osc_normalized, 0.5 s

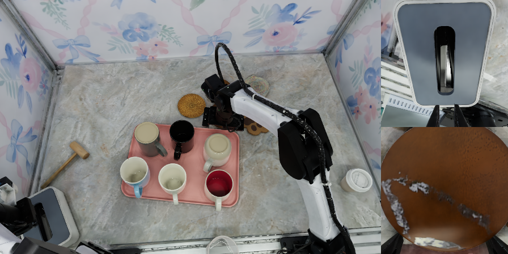R 421 -81 14, 14 -3 -99, -21 -98 0, 93. L 104 473 130, 0 -1 -100, 46 -89 0, 13. Camera -1 58 834, 46 -3 -89, -7 -100 0

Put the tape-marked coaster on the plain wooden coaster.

[0.003, -0.002, 0.000, 0.000, 0.000, 0.000, -1.00, 0.000, 0.000, 0.000, 0.000, 0.000, 0.000, 0.73]
